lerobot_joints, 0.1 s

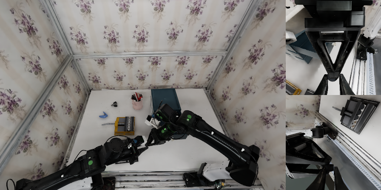R joints 48 82 84 -66 -38 36, 123 2 275, -21 68 -70, 30 -63 -71, 13. L joints -66 45 45 -23 2 4, 115 24 270, 35 -85 -39, -93 -36 -7, 18. Camera -114 34 904, 66 -2 -75, -5 -100 -2
{"right_j1.pos": 48.3, "right_j2.pos": 81.5, "right_j3.pos": 84.5, "right_j4.pos": -65.8, "right_j5.pos": -37.7, "right_j6.pos": 36.4, "right_grip.pos": 15, "left_j1.pos": -66.4, "left_j2.pos": 44.6, "left_j3.pos": 44.7, "left_j4.pos": -22.6, "left_j5.pos": 1.7, "left_j6.pos": 4.0, "left_grip.pos": 20}

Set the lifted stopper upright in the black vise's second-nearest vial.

{"right_j1.pos": 48.3, "right_j2.pos": 81.5, "right_j3.pos": 84.5, "right_j4.pos": -65.9, "right_j5.pos": -37.6, "right_j6.pos": 36.3, "right_grip.pos": 28, "left_j1.pos": -66.3, "left_j2.pos": 44.7, "left_j3.pos": 44.5, "left_j4.pos": -22.2, "left_j5.pos": 1.5, "left_j6.pos": 3.7, "left_grip.pos": 14}
